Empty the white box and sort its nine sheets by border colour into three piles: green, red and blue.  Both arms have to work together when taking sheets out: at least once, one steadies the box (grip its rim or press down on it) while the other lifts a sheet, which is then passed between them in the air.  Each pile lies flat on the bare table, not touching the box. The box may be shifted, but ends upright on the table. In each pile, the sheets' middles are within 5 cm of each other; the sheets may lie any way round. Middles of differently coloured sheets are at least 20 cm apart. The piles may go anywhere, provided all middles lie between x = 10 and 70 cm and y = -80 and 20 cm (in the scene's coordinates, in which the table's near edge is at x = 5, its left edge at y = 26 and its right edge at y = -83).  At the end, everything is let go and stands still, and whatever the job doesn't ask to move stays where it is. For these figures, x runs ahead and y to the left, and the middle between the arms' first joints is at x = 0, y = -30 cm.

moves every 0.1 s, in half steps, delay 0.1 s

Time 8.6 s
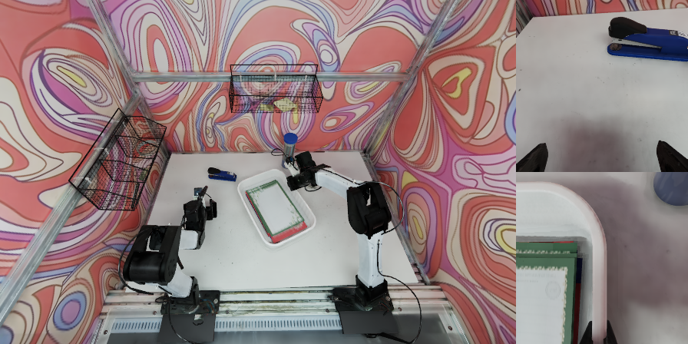C550 R535707400468586540588512545009 L435705375486547587599510510084

R507494448494520498493 L545464465477498497500
R505494448494520498493 L544470458471496496500
R505494448494520498493 L541484448462494497500
R507492447496522498493 L536496439458494497500
R507492447496522498493 L536496435457492499500
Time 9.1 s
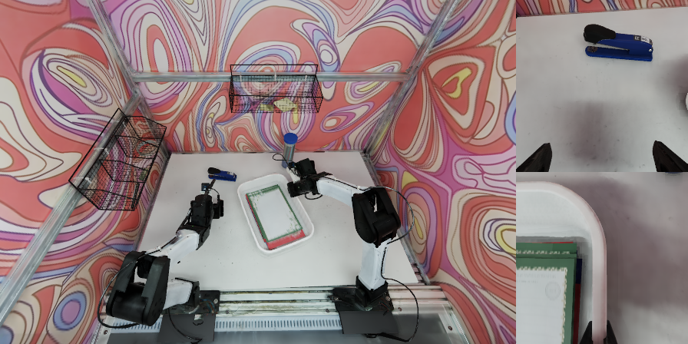C550 R535707391472586542592512537009 L446695370491556583600508506081

R507492447496522498493 L537496433457492499500
R506492450496522498493 L537496433459492500500
R506492450496522498493 L535502432459492500500
R506492450496520498493 L536506430458490502500
R507492448496520498493 L536508430458490502500
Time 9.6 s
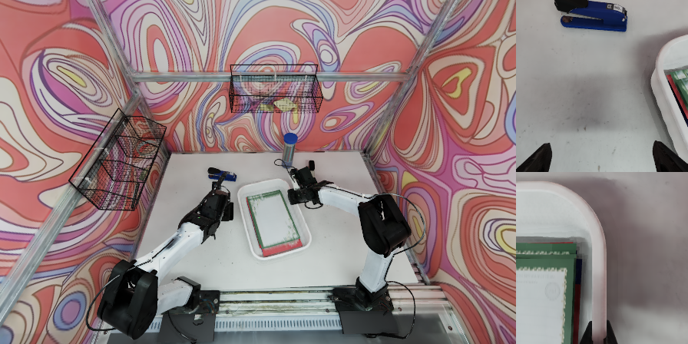C550 R536707382476586545595512528009 L458692361494572569600506502081

R508492449498522499493 L538512431458490502500
R508492449498522499493 L536516430458490502500
R508490451498522499493 L536514430460492503500
R505490452498522499493 L538510431460492503500
R505490452498522499493 L540508432461494501500
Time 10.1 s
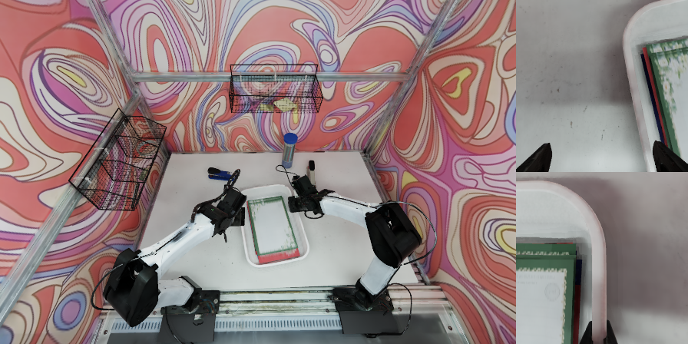C550 R536707372480586546597512520009 L469692351495586551600505501081

R506490450498522499493 L542508431459494500500
R508490449498524499493 L543508429459494500500
R510490450498524499493 L545506430459494500500
R510490450498524499493 L543506429458494502500
R510492467498520499493 L543504429458494502500
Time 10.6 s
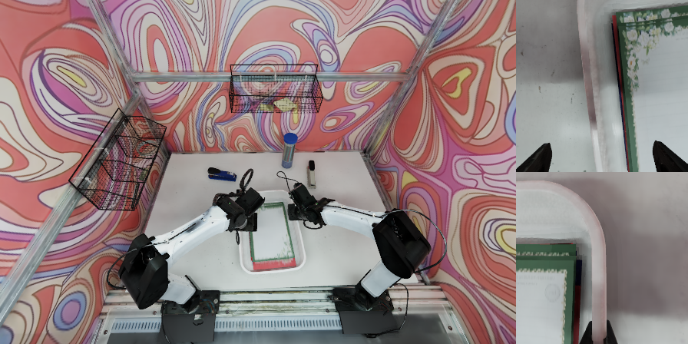C550 R536707363484587548599512511009 L482692342498595533600503499081

R510492482499516497493 L540504430460494503500
R509492493499512497493 L522504442468494504500
R509496495500510496493 L515502448471494503500
R509500495500510496493 L511502453472496504500
R509502495500508496493 L516500457474498504500
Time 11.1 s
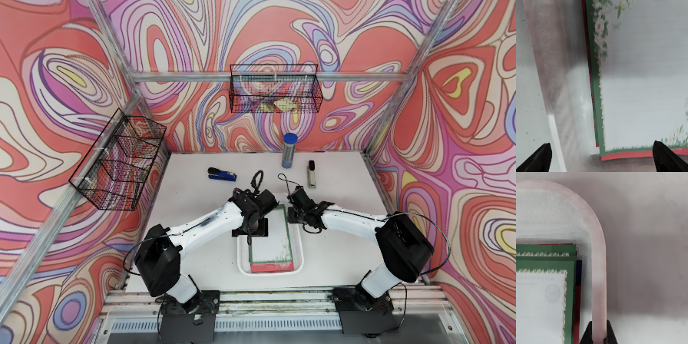C550 R536707360486587548599512507009 L491692334500599516600500500081

R509504495500508494493 L515500461478498506500
R509504495499508493493 L505500467482498506500
R509506495499508493493 L499500471484498506511
R510508496499508491493 L496500472484498506511
R510510496499506491493 L501500472484498506507
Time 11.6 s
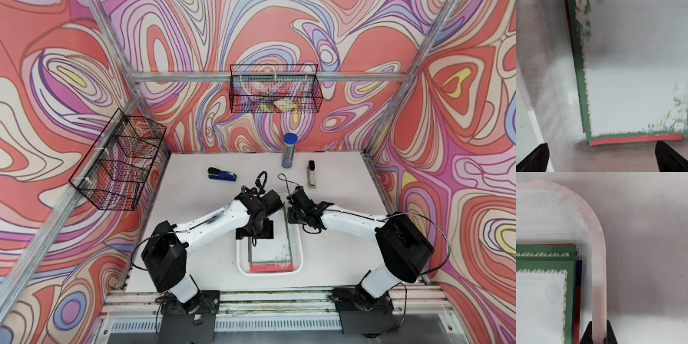C550 R536707360487587548599512506009 L495692330502600507600498500088

R510512498499506491493 L504500471484498506500
R510514498500506489493 L504500471484498506500
R510514498500506489493 L499500476486498507500
R510514498500506489493 L493500480490498509500
R512514498499506491493 L488500482492498509500
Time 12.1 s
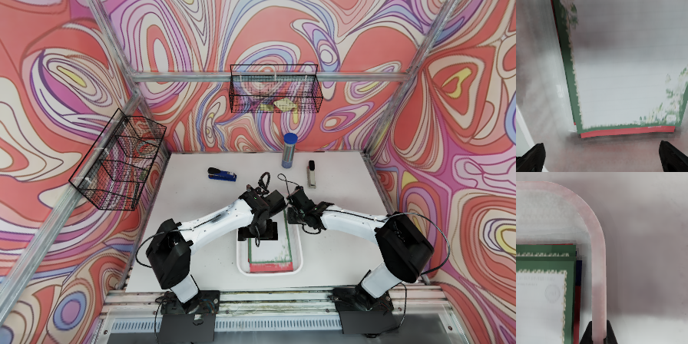C550 R536707360487586548599512506009 L498692328503600503600497500091

R512514498498506490493 L487500484492498509500
R512514497498506490493 L487500486492498508500
R512514497498506490493 L488500486492498508500
R512514497497504492493 L488500488495500507500
R513514495494502493493 L492500492496500505500
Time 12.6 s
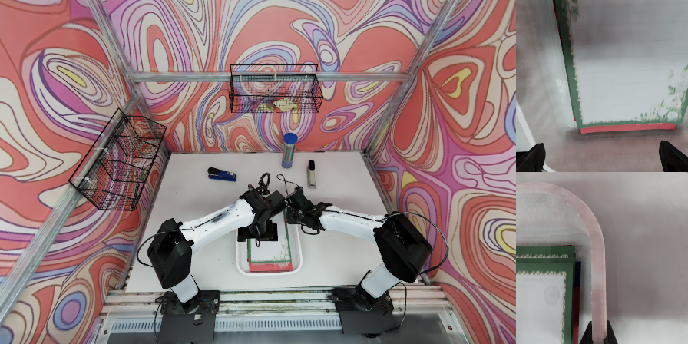C550 R535707360489586550599510504009 L497692327501600500600499500091

R514514493494502493493 L495500496
R512512492494500493493
R510512491493500495493
R510510491495500496493
R508510491495500496493
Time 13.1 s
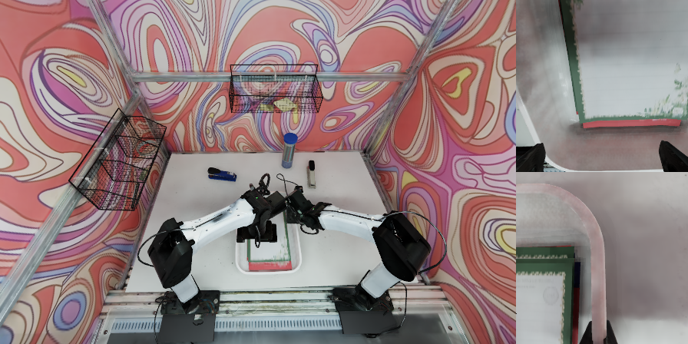C550 R535707361490585551599510504009 L496692326499600499600501500091

R508510491495500496493
R510512491495500496493 L495530502501496509500
R510510491495500496493 L490558502500494520500
R508510491495498496493 L490580502501494518500
R508510491495500496493 L488584503503496514500
R508510491495500496493 L491560507507498505500
R508510491495500496493 L498546510508498501500
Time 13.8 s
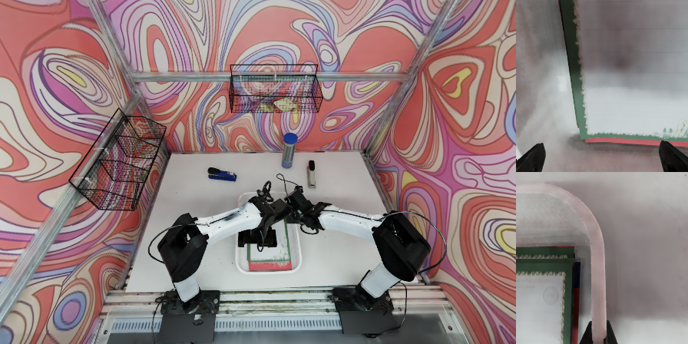C550 R535707361490585551599510504009 L495703325491599495600510502091

R508510491495500496493 L500540511507500499500
R508510491495500496493 L499542508
R508510491495498496493 L495534507
R508510491495500496493 L496528505
R508510491495500496493 L496526505
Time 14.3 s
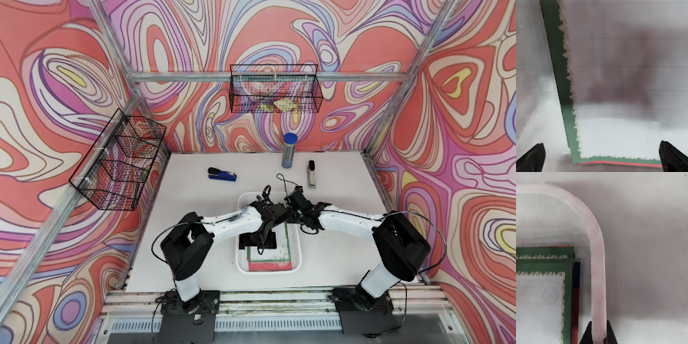C550 R535707361490585551599510504009 L496709325492600497600508503091

R508510491495500496493 L492528503
R508510491495500496493 L490526502
R508510491495500496493 L490526502
R508510491495500496493 L493524501
R508510491495500496493 L491524501
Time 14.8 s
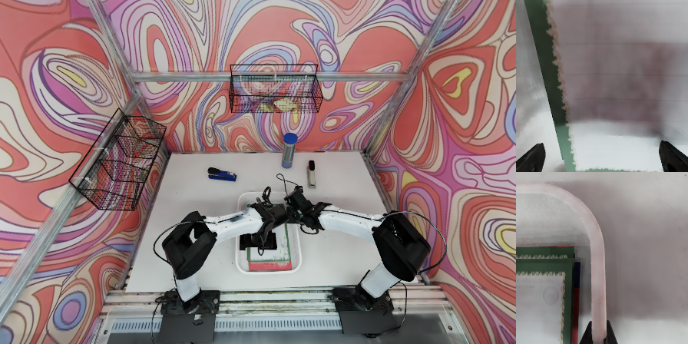C550 R535707361490585551599510504009 L496712326493600498600508503091

R508510491495500496493 L489520500
R508510491495500496493 L489514500
R508510491495500496493 L487514499
R508510491495498496493 L487514499
R508510491495498496493 L486514498
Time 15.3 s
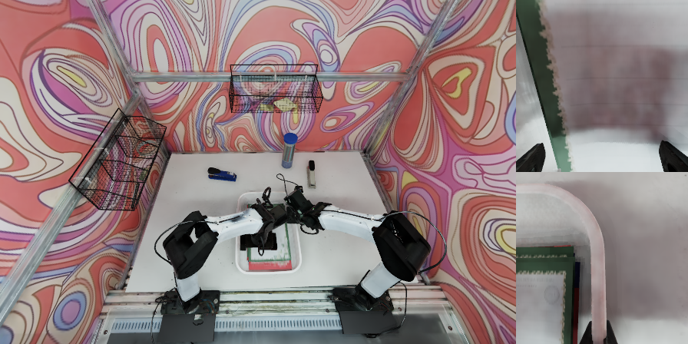C550 R535707361490585551599510504009 L497713326493600498600507503091

R508510491495500496493 L486512498501500507500
R508510491495500496493 L486512496501500507500
R508510491495500496493 L486510498500500506500
R508510491495500496493 L486510498500500506500
R508510491495498496493 L486510498500500506500
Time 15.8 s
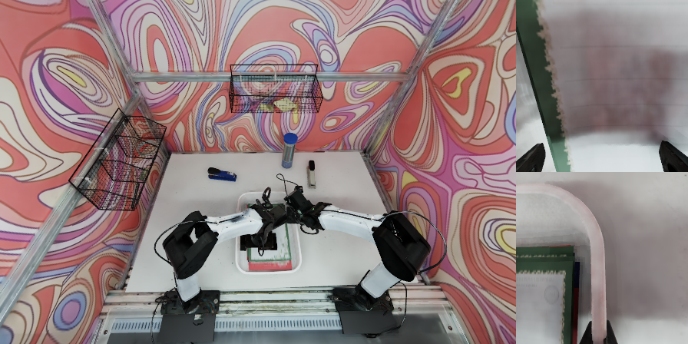C550 R535707361490585551599510504009 L497713326494600499600506503091

R508510491495500496493 L486510496500502506500
R508510491495500496493 L486510496500502506500
R508510491495500496493 L486510496500500506500
R508510491495500496493 L486510496500500506500
R508510491495500496493 L486510496500500506500
R508510491495498496493 L491510496500502506500
R508510491495498496493 L494510498501502509500
R508510491495500496493 L496510498501500509495
R508510491495500496493 L496510498501500509495
R508510491495500496493 L496510498499500508491
R508510491495498496493 L494510498499500508494
R508510491495500496493 L494510498497498512493
R508510491495500496493 L494508498497498516495
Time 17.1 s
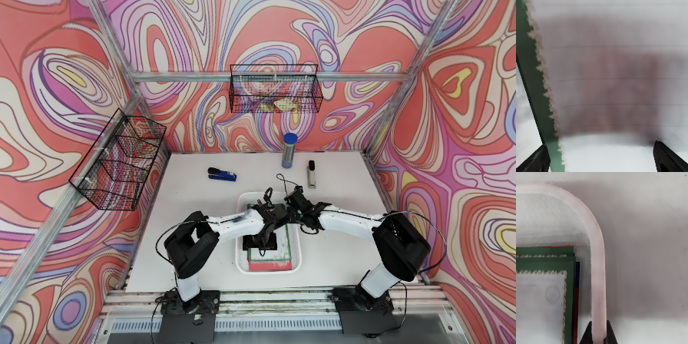C550 R535707361490585551599510504009 L498713326494600500600506502081

R508510491495500496493 L497508497498498521493
R508510491495498496493 L493510495497498516495
R508510491495500496493 L489510495496498514500
R508510491495500496493 L487512495498498510500
R508510491495500496493 L487512495496498509500
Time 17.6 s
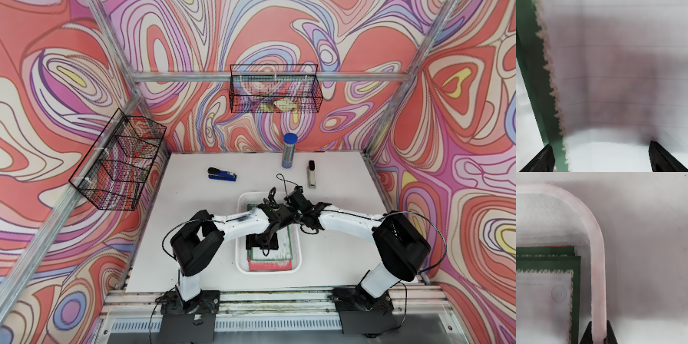C550 R535707361490585551599510504008 L499713327489599500599511502074

R508510491495498496493 L487512495496498509500
R508510491495500496493 L487512495496498509500
R508510491495500496493 L487512495496498509500
R508510491495500496493 L487512495496498509500
R508510491495498496493 L487512495496498509500
R508510491495498496493 L487512495496498509500
R508510491495498496493 L487512495496498509500
R508510491495500496493 L487512495496498509500
R508510491495500496493 L487512495496498509500
R509512489480498496506 L487512495496498509500
R508512486467496495500 L487512495496498509500
R509514484454494496500 L487512495496498509500
R508516482449494498500 L487512495496498509500
R507516477445494501500 L488512493496500509500
R506516474444494500500 L488512493496500509500
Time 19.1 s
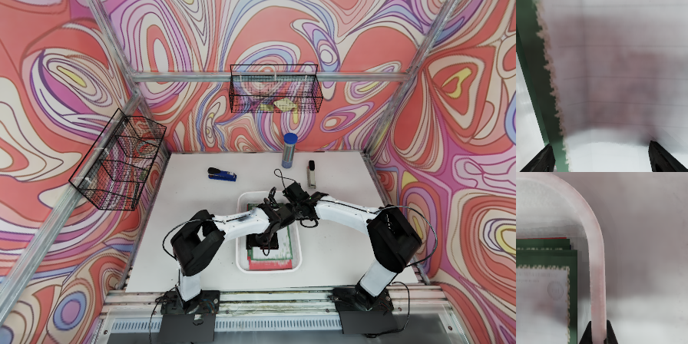C550 R535707361492593536600507504009 L499713327488599501599512503074

R507516473443496502500 L489510491495500511500
R507516473443496502500 L489510491495500513500
R506516474458498502500 L491510490494500519500
R506516476471500503500 L493510491494500524500
R505514478482500501500 L495508491495500526495
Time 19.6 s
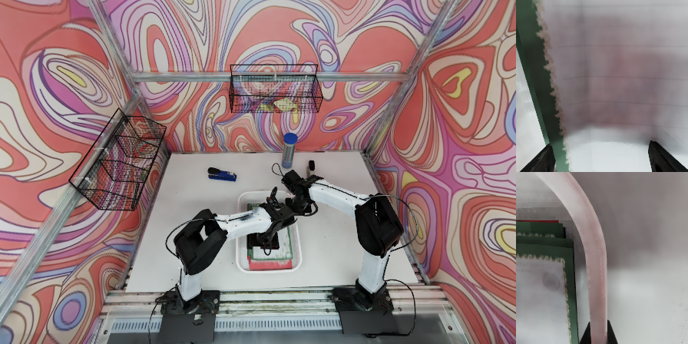C550 R535707361492599510600507505009 L499713327484599500599516503073

R507514479486500503500 L493510491497498527495
R507514479487500501500 L493510491497498527491
R507514479487502501500 L493510491495498526493
R507514479487502501500 L491512490495498526493
R507514479487502501500 L489512491494496524500
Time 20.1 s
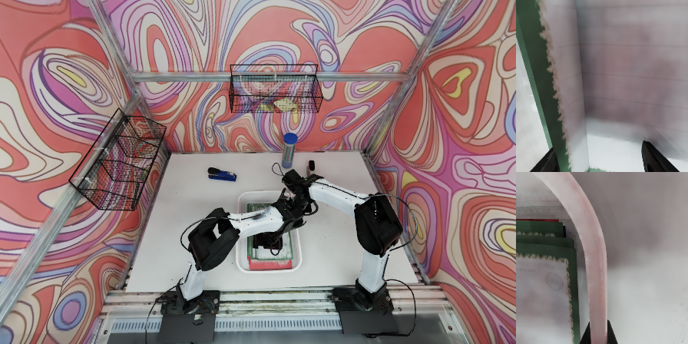C550 R535707361492599508600508505009 L501712327472596500596528502062

R507514479487502501500 L489514491496496520495
R507514479487502501500 L489514491495498517500
R507514479487502501500 L481516490496498516491
R507514479487502501500 L473516491495498513491
R507514479487502501500 L471516492494498508491
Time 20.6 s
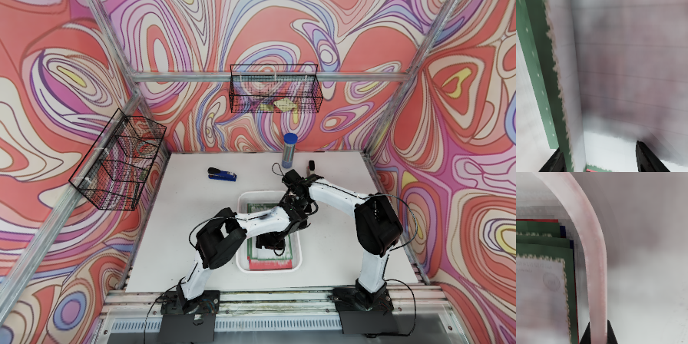C550 R535707361492599508600508505009 L501712327465594500594535502051

R507514479487502501500 L475516492495498502491
R507514479487502501500 L480518491495498496491
R507514479487502501500 L487516495496498490491
R507514479487502501500 L494516500497498481491
R507514479487502501500 L501514503498498475491
